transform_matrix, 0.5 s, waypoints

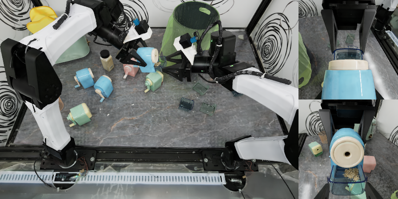R 285 -63 223, 24 93 -27, 97 -26 -3, 53. L 305 16 235, -22 -80 -56, -97 26 2, 57. Camera -129 -1 703, 49 0 -87, 1 -100 0
right matrix: 0.095 0.966 0.242 0.285 0.253 -0.259 0.932 -0.063 0.963 -0.027 -0.269 0.223; gripper: 0.053
left matrix: -0.124 -0.966 -0.225 0.305 -0.542 0.256 -0.800 0.016 0.831 0.022 -0.556 0.235; gripper: 0.057

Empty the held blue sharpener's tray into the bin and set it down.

right matrix: 0.113 0.964 0.239 0.279 0.249 -0.260 0.933 -0.125 0.962 -0.046 -0.269 0.242; gripper: 0.050
left matrix: -0.121 -0.969 -0.215 0.307 -0.563 0.245 -0.789 0.020 0.817 0.026 -0.576 0.231; gripper: 0.040
